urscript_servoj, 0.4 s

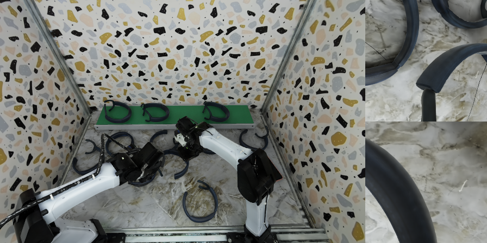R joints 38 110 93 -61 -6 5, 321 -44 117, 12 20 -97, 54 -83 -11, 18. L joints -48 77 62 -48 -18 -84, 249 102 163, 53 -12 -84, 52 -74 44, 9. Camera -144 -25 876, 68 0 -74, -1 -100 0
servoj([0.6635, 1.9237, 1.6246, -1.0586, -0.1046, 0.0887]) # right
rq_move(205) # right
servoj([-0.8433, 1.3433, 1.0895, -0.8402, -0.3143, -1.4641]) # left
rq_move(231) # left

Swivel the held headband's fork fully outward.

servoj([0.6592, 1.9184, 1.6225, -1.0671, -0.1058, 0.0881]) # right
rq_move(255) # right
servoj([-0.6006, 1.0951, 0.7812, -0.5060, 0.1102, -1.5476]) # left
rq_move(255) # left
